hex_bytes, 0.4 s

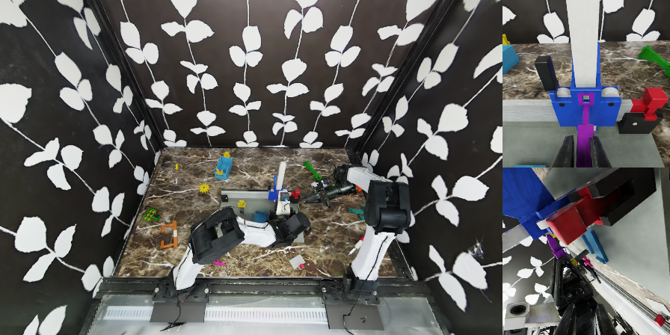R 241 758 439, -88 46 -10, 45 76 -46, 15. L 129 775 437, 1 33 94, 100 0 -1, 13. Camera 883, 1 77 63, 100 -1 0

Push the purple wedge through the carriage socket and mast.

800800800800800800D9180780381D81080C819FFF
